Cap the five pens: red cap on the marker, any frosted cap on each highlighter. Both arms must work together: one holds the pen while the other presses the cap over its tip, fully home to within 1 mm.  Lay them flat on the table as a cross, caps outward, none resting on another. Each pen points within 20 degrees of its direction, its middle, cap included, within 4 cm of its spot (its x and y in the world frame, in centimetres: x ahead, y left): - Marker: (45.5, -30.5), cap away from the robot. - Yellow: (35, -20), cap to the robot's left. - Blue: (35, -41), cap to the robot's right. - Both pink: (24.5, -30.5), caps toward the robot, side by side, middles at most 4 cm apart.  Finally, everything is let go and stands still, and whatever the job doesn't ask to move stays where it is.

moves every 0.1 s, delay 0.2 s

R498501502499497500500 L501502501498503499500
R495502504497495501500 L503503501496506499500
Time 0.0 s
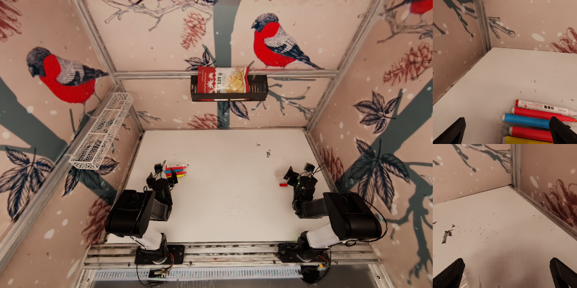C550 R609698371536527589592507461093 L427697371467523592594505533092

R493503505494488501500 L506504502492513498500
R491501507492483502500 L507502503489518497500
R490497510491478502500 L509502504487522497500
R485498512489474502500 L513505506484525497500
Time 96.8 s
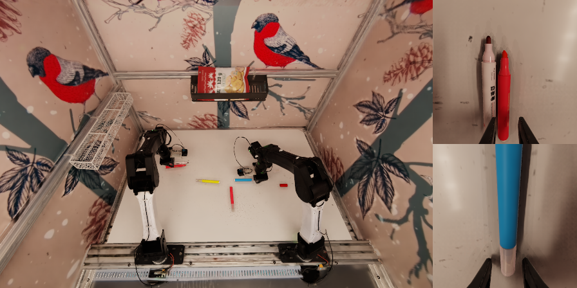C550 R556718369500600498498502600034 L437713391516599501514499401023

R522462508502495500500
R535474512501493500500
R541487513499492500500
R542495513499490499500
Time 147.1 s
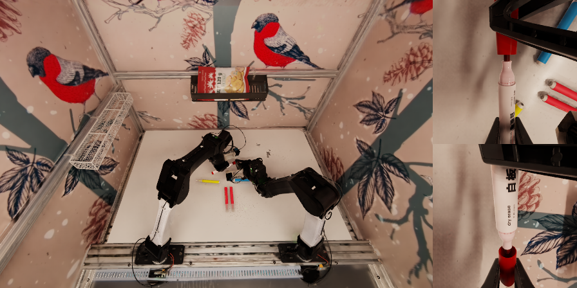C550 R527701388454536581486407533015 L506701375515599507548499412015

R504499501501503498490 L498501498
R504498500502505497490 L498500499
R504498500502505497490 L498500498
R503498499502504497490 L499500498
R501498498501503498490 L499501498
R498498497501503498490 L499501498
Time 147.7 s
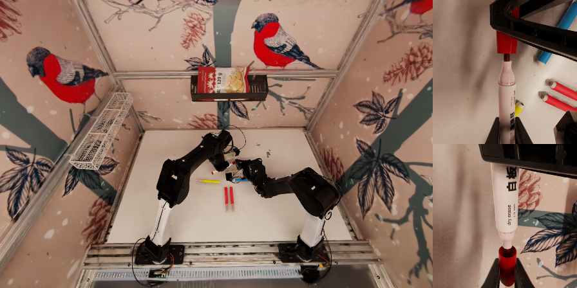C550 R527700388456536583486407533015 L506701375515599507548499412015

R493498494501502498490 L499500498
R489498493 L499501498
R488498493
R490498495500503499490
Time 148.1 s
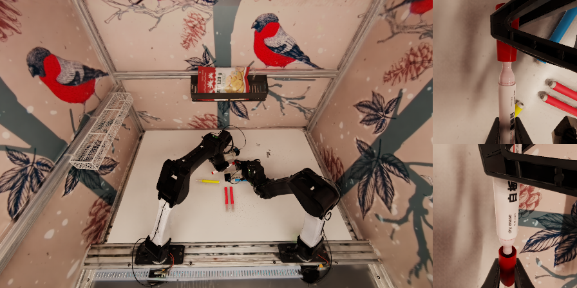C550 R525700387456536583485407532015 L506701375514599507548499412015

R494498498500504499490 L498500500
R494498499501502499490 L501500502501500499490
R492497498501500499490 L505500504
R490496498501498498490 L508500505502499497490
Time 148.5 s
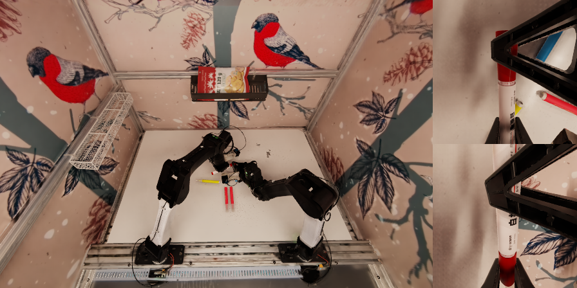C550 R522701385457536583485407533015 L506701374514599506547499412015

R489496497501497498490 L509500507502499496490
R489496497501497498490 L509500507502499496490
R486496495501496498490 L511500507502499495490
R483496494501495498490 L513500508503499494490
R483496494501495498490 L513500508503499494490
R484496494501495498490 L513500509503499494490
R484495495502495499490 L513499509503499494490
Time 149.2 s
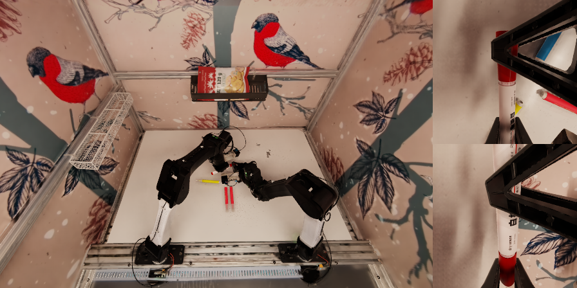C550 R522701384457536583485407533015 L506701374513599506547499412014

R484494495502495499490 L513499510503499494490
R484494495502495499490 L513499510503499494490
R484495495502495499490 L513499510503499494490
R485495496502495499490 L513499510503499494490
R486495496502495499490 L513498509503499494490
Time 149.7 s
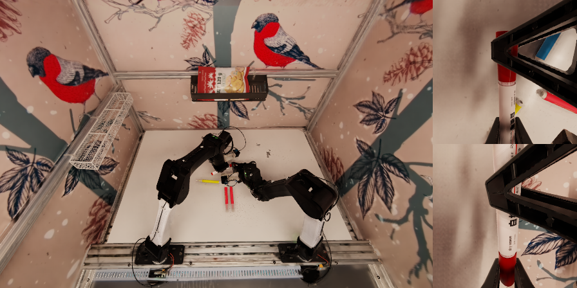C550 R522701384457537583485407534015 L506701374513599506547499412014

R487495496502495500490 L513499509503499495490
R488496496502495501490 L513499508503499495490
R489496496502495501490 L513499508503499495490
R489496496502495501490 L513499508503499495490
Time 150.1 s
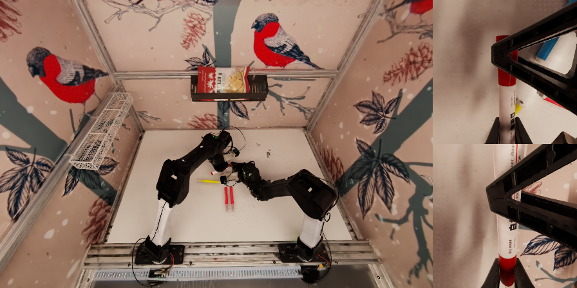C550 R521701384458537583484407533015 L506701374514599506547498412014

R489496496501495501490 L513499508503499495490
R489496496501495501490 L513499508503499495490
R489496495501495501490 L513499508503499495490
R489496495501495501490 L513499508503500495490
R489496495501495501490 L513499508503500495490
R489496495501495501490 L513499508504500495490
R489496495501495502490 L513499508503500496490
R494496498501497502490 L509499506503500497490
R498496500501499502490 L506499505502500498490
R503497503501501501490 L503499503502500499490
R507497505501503502490 L500499501501500500490
R507497505501502502514
R507497505501502501513
R507497505501502501511
R513499507501505501500 L495500495498501503490
R518501510500507500500 L492501491497501505490
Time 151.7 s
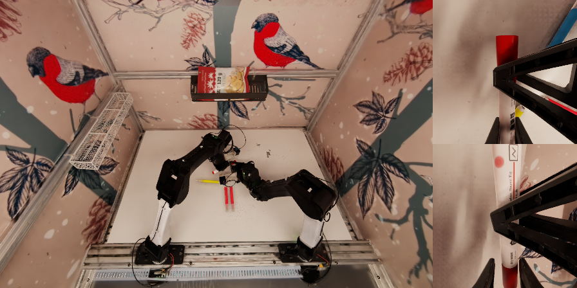C550 R519700383455536582483407532027 L507701377517598509549499413014

R520502510500507500500 L492501491497501505490
R528503513499507499500 L489503494497501504490
R534503516499506499500 L486504498498501503490
R539503514498505499500 L490505505499499503490
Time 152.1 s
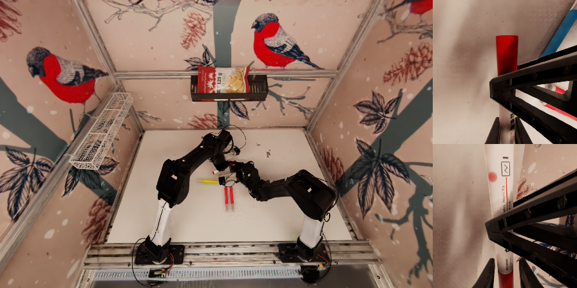C550 R518699384454535582484406531027 L507701376517598508549499413014

R537503509497502499500 L496507508500497502490
R535502501492504497500 L498508512500490502490
R535501496487506495500 L501510517500483502490
R534504490481509492500 L503513519499476502490
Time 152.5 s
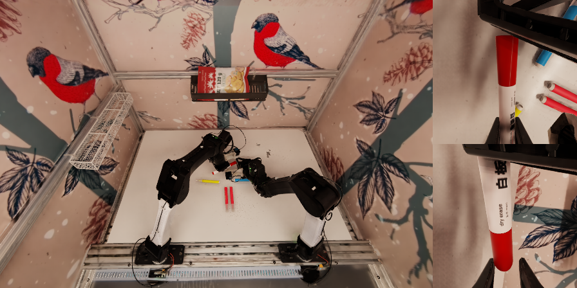C550 R529699390460536585486407533027 L507701376516598507549498413014

R536507488476511491500 L503517518498473503490
R539511488472514491500 L502518516498471503490
R543514487470516491500 L502517516499470503490
R546517483469517491500 L503516514499470503490
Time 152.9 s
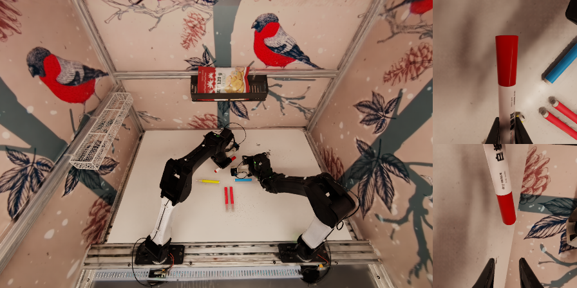C550 R537695389468547582484412544027 L509701381515598512566499425015

R547519480468517491500 L504516515499469503490
R548518477467517492500 L503518514499469503490
R547515476468517493500 L501520514499469503490
R547513475468517494500 L500522512498469503490
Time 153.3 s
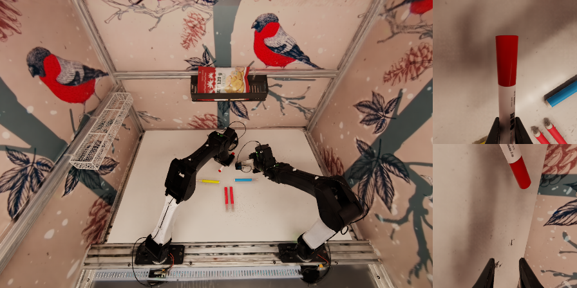C550 R547695389481567572486425565027 L512703385513598515584498445015

R545516472466516494500 L500522512499469504490
R544520471465516495506 L499523511499469504490
R543524468463515496506 L498525509499469504490
R542525465462515498505 L496526507499473504490
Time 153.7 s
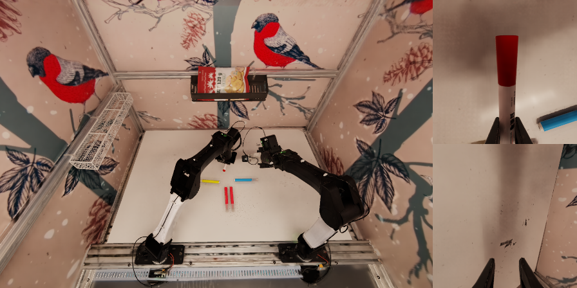C550 R559691389493580559496441580028 L515706389509598518596497471015

R540521463462515499500 L495527506499476505490
R538518463462514500500 L494529505499484505490
R535516461463513501500 L495529505499490505490
R526516462469510501500 L494525503499494505490
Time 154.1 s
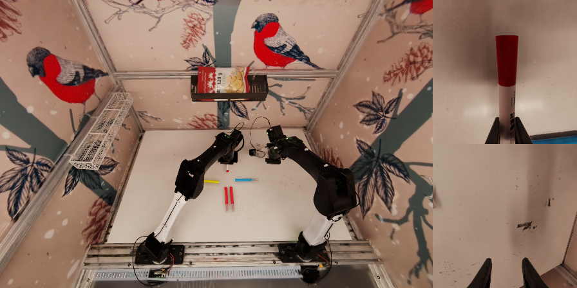C550 R570692388500593538508462592034 L516710390504598519600496495015

R522515461472508501500 L494524504500496504490
R518513462475506501500 L494523504500497504490
R517511467477506502500 L494524503500498505490
R518510470479506501500 L494522502500498505490
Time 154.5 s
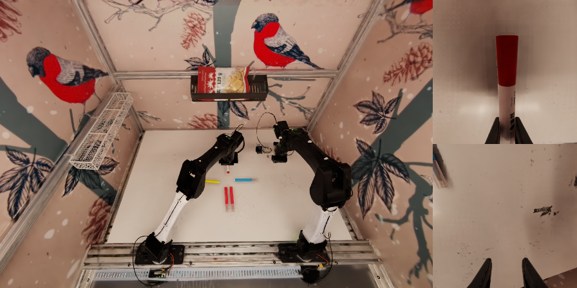C550 R578693385502598520517480596034 L516713391503598518600497501015

R514510472481505501500 L493522502500499505490
R511510473483503501500 L493522501499499505490
R510510472485502501500 L493520501499499505490
R512509473486502501500 L493517501500499505490
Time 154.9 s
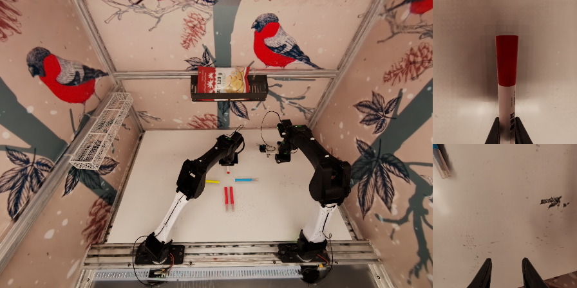C550 R582693384501599513522487597034 L516715391503598519600496501015

R513509474486502500500 L493517501500499505490
R510509474486501500500 L493517501499499505490
R506509475487500500500 L494514501499499504490
R504509476487499500500 L496511501499499503490
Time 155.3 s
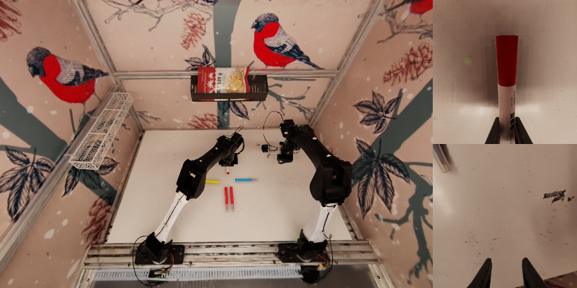C550 R585693384501599511524489596034 L515716391502598519600498501015

R504509477488500500500 L498505501
R504509477488500500500
R504509477488500500500
R503508478488500500500
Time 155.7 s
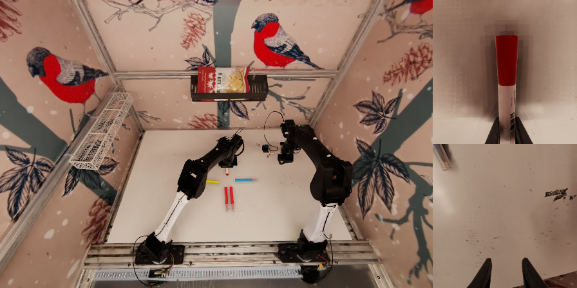C550 R585693383501600510524490597034 L515719391500598518600500502015

R502507481490500500500
R501506486492500500500
R500503491496500500500
R500501495
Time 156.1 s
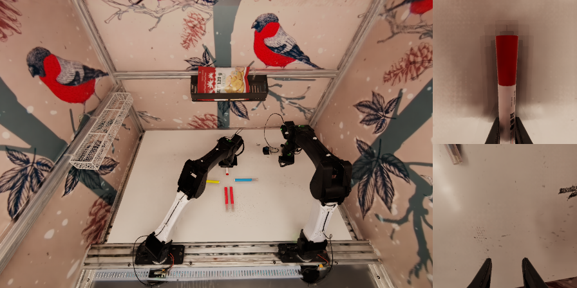C550 R586695379501600503524497597034 L514719391499598518600501502015

R500501497
R500501498
hold
hold
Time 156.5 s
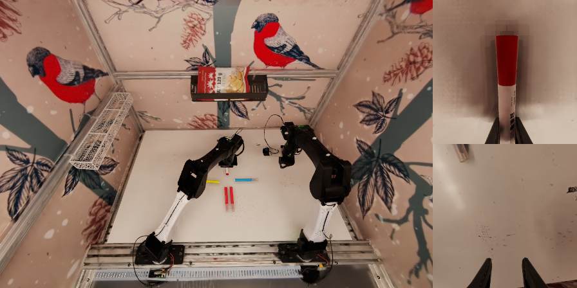C550 R586695378501600500524500597034 L514719391499598518600501502015

hold
R500498501
R500498501 L500500500500500500520
R500498501 L499500500500500500520
R500498501 L500500500500500500517
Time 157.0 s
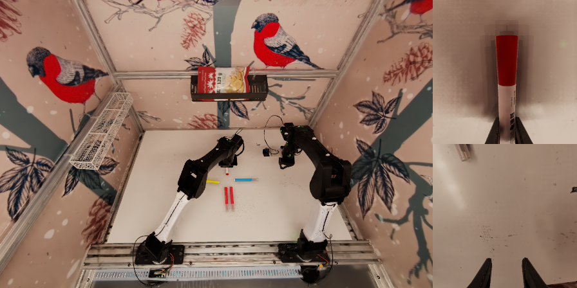C550 R586696377501600499524501597034 L514719391499598518600501502016

R500498502
R500498502
R500497502
R500497502 L501496499
R500498501 L501492499
R500498501 L501484499
R500498501 L501476500
